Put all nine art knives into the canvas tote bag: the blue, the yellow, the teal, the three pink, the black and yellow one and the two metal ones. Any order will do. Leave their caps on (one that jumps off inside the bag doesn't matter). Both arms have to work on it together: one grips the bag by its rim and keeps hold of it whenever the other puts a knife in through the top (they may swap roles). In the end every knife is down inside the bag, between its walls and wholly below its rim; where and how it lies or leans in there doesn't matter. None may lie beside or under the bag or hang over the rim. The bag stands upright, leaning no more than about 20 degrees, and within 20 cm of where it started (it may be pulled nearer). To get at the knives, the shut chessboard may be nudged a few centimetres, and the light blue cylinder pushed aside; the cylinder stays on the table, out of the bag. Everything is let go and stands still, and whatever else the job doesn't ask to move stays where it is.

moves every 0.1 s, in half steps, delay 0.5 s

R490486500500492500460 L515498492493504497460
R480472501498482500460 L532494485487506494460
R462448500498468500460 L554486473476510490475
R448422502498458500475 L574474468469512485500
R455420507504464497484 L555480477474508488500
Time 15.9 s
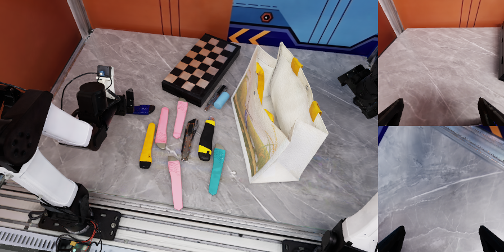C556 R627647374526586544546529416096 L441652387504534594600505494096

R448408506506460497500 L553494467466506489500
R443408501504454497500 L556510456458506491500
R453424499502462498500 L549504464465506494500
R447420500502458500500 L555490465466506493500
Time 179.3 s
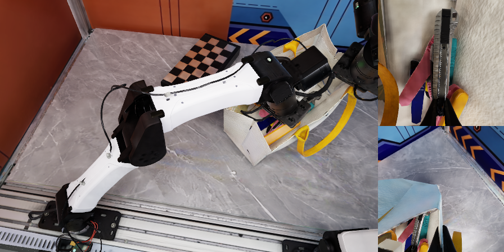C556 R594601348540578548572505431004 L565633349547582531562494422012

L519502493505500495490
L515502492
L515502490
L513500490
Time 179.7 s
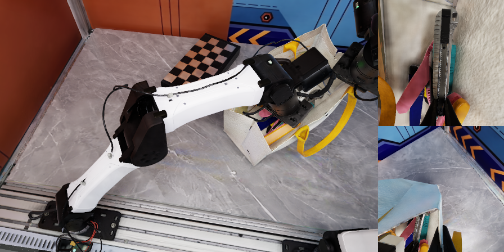C556 R594601348540578548572505431004 L567634350549581533562494422012

L510500488
L510500488
L510500488
L510500488
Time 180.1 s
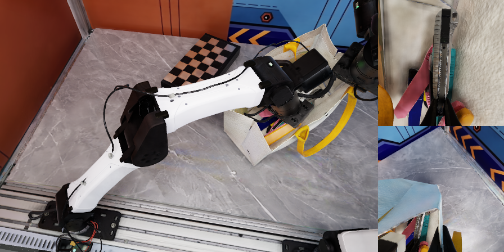C556 R594601348540578548572505431004 L568635351550579534562494422012

L508500489
L509498490
L509498490
L507498491
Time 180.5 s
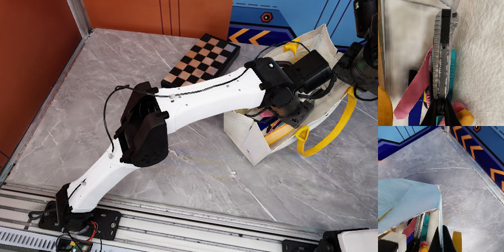C556 R594601348540578548572505431004 L568635351550579536563495422012

L507498491
L507498491
L507498491
L507498491
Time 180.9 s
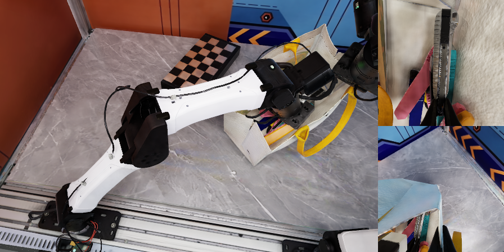C556 R594601348540578548572505431004 L568635351549579537563497423012

L507498491
L507498493
L507498493
L507498493
L505498493
L505498493
L505498493
L505498493
L505498493
L505498493
L505498493
L505498495
L505498495
L503498495
L503498495
L503498495
L503498495
L503498495
L503498495
L504498497
L503498495
L502498498
L502498498
L502498498
L502498498498502500514
L502498498500502500514
L502498498500502500512
R497498505 L501502496
R497498505 L501502496
R497498505 L501502496
R497498505 L491484493500500498500
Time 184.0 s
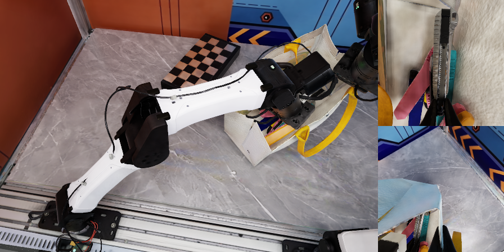C556 R594601347541578547571504430004 L568635351550579536563496423018

R497498505 L482466491500498498500
R497498505 L465434483501496496500
R497498505 L446400476503494491500
R497498505 L426372471507494491500
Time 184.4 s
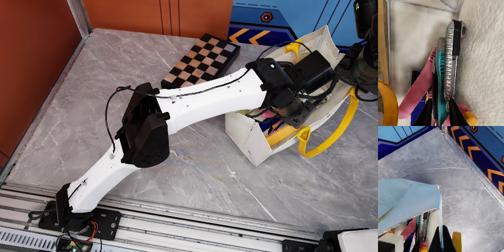C556 R595601347542578547571503430004 L568634351550579536563496423023

L410356482513492492500
L386364508522488496500
R509496503506508501497 L398402535524484500500
R510498500504508499497 L387400543533486503500
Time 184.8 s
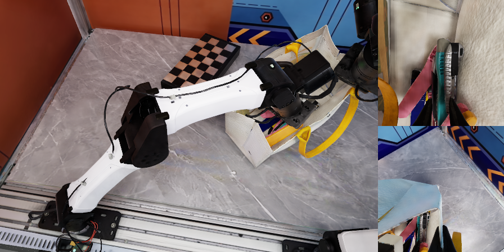C556 R595601347542578547572503430004 L568633349551579535563494422024

R512500496500506498497 L375406551539486504500
R511504490497506496497 L383434566536480508500
R510506488495504497497 L370424570539480506500
R508506489495502497497 L397438578537476506500
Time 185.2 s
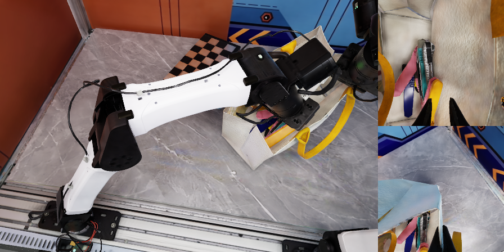C556 R593601348538579549574505433004 L562618337559576529557486419024

R508504489495502497497 L383446578538476510500
R503502491 L377440579540474508500
R503500491 L385454579536472510500
R501500494 L385446579538472508500
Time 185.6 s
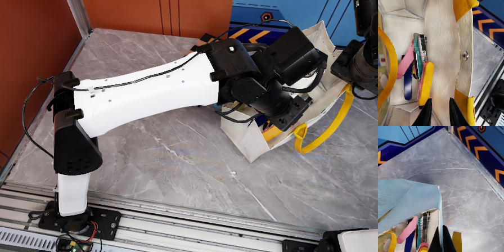C556 R593600349538577550573508432004 L553608331563572528551488415024

R501500496 L381442580540472508500
R501500496 L371452580538470510500
R501500496 L386458583534468511500
R501500496 L392458584534466509500
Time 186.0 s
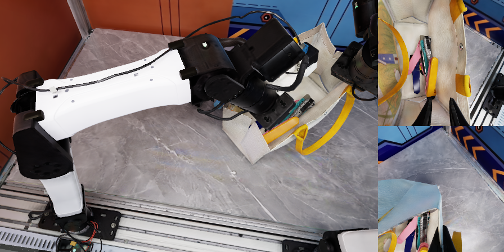C556 R593601349540577549572506431004 L546602329566569529547492412024

R499500496 L394468584532466511500
R499500496 L398478583531466513500
R501500496 L400474583530466511500
R501500496 L402474583530464511500
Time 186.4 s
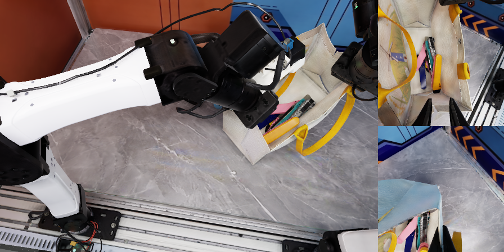C556 R593601349540578549572506431004 L538596328568566531544497410024

R499500496 L404478581529464514500
R499500496 L406478580528464512500
L406480580527464514500
L403484579527464514500
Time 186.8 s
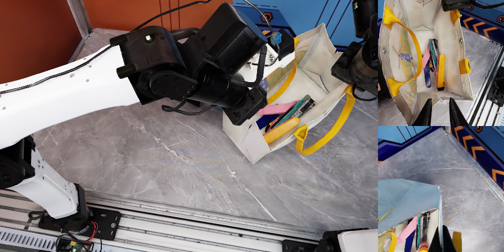C556 R593601349540578549572506431004 L534593328570564533543500410024

L404482581525462514500
L408488580525462514500
L414490579523462515500
L416494579523462515500
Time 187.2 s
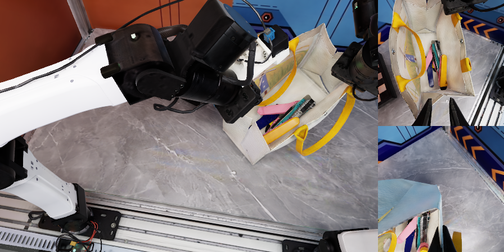C556 R593601348540578549572506431004 L530590328571561535542504409024

L418496578521462515500
L419496578521462515500
L419494578520464513500
L428492570520466513500
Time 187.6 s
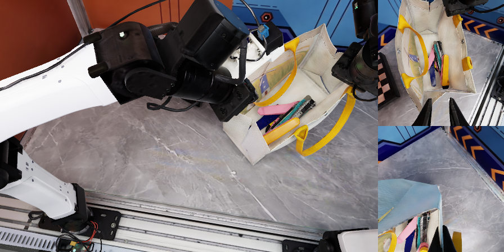C556 R593601348540578548572506431004 L528589328571560536542505409024

L448494553518472509500
L470498537516478510500
L481502531511484508500
L488502524509486505500
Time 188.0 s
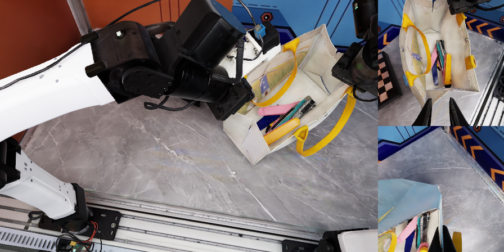C556 R594601348540578548572506431004 L526589330569561539544507411024

L493500519507490503500
L498500512504494501500
L501500506
L503502504
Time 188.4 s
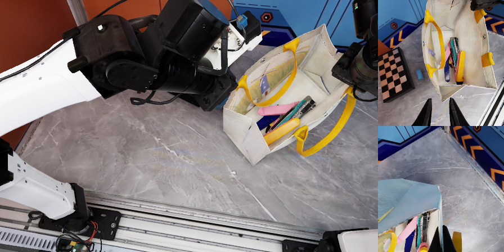C556 R594601348540578548572506431004 L519588335564561547551513415024

L504502501
L504502501
L506500499
L506500499
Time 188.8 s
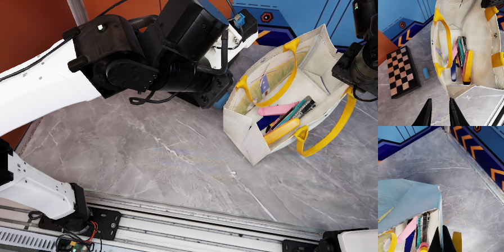C556 R593601348540578548572506431004 L517587337560560553555517418024

L506500499
L506500499
L504500499
hold
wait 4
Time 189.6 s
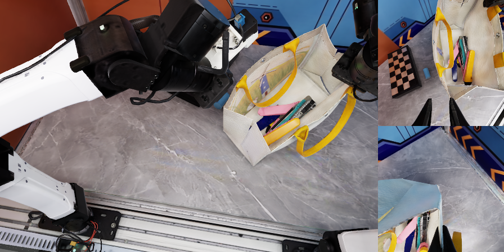C556 R593601348540578548572506431004 L517588338560560553555517418024

hold
R508508509496500503497
R515514516493500507497
R525528528488502512497
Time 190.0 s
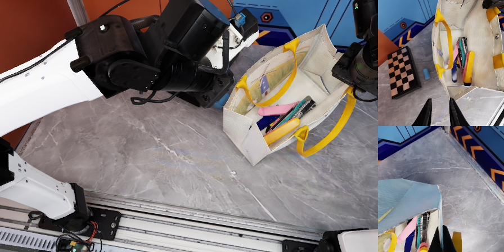C556 R593601348540578548572506431004 L518588338560560553555517418024

R533540541484504517497
R534546549483502517497
R532546547483502517497
R520534537488500514497
